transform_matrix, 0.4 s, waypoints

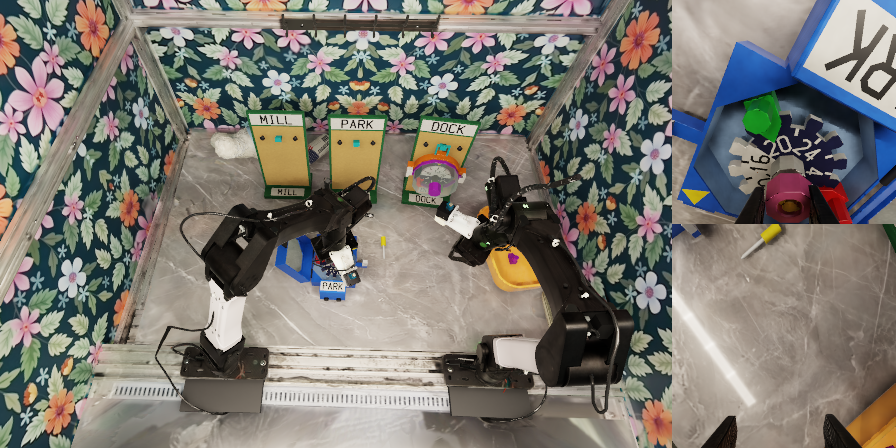R 249 -237 155, 20 30 -93, 82 -58 0, 52. L 261 58 54, -2 0 -100, -43 90 0, 25. Camera -187 37 990, 51 2 -86, 3 -100 0
right matrix: 0.539 0.818 0.203 0.249 0.762 -0.576 0.296 -0.237 0.359 -0.005 -0.933 0.155; gripper: 0.052
left matrix: -0.901 -0.433 -0.020 0.261 -0.433 0.901 -0.004 0.058 0.020 0.005 -1.000 0.054; gripper: 0.025

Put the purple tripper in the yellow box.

right gripper: 0.053
left matrix: -0.905 -0.424 -0.012 0.261 -0.425 0.905 0.006 0.058 0.008 0.010 -1.000 0.052; gripper: 0.044
